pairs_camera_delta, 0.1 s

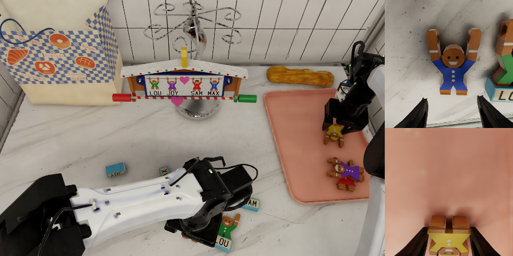R 426 2 842, -2 57 82, 96 24 -14, 54. L -3 239 648, -9 59 80, 94 32 -13, 62. Camera 714, 1 -56 -83

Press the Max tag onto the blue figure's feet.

R: position x=+1 y=-1 z=-1 rotation rx=+0.7 ry=+0.1 rz=-0.1 grip=+1 | L: position x=+6 y=-22 z=-4 rotation rx=+2.5 ry=+3.4 rz=-2.0 grip=-1
